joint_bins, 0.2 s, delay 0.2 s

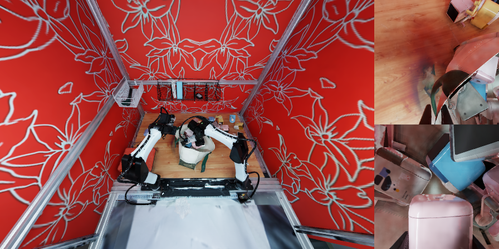R joints 47 116 106 -75 4 -55, 289 -12 125, 12 3 -99, 97 20 12, 58. L joints -14 82 73 -46 8 -1, 354 180 198, 51 -29 -81, -32 -94 13, 10. Camera -149 80 879, 64 -1 -77, -1 -100 1

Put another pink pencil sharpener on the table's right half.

127 101 123 120 125 167 49 128 128 128 128 128 128 0
